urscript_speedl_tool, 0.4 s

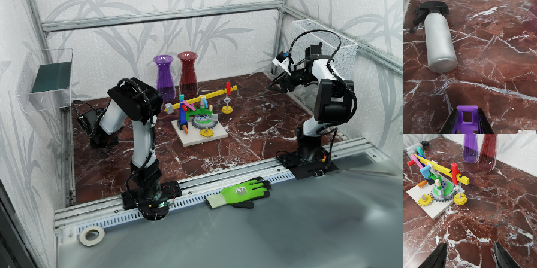R 293 640 1198, -76 50 42, 48 0 88, 51. L -381 807 1051, -16 62 77, 98 -1 21, 21. Camera 861, 0 60 80, 100 0 0

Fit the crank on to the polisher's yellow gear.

speedl(in_tool([0.000, 0.000, 0.000, 0.00, 0.00, 0.00]), a=5) # right
rq_move(114) # right
speedl(in_tool([0.039, 0.149, 0.017, -0.14, -0.17, 0.10]), a=5) # left
rq_move(255) # left
